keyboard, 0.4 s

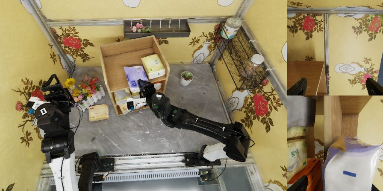R -12 647 432, -51 15 85, -6 -99 14, 73. L -331 504 346, -27 1 96, -1 -100 1, 88. Camera 977, 0 86 51, 100 0 0

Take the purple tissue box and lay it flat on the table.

R> r20 s1 i3 j2 x12 L> d1 f1
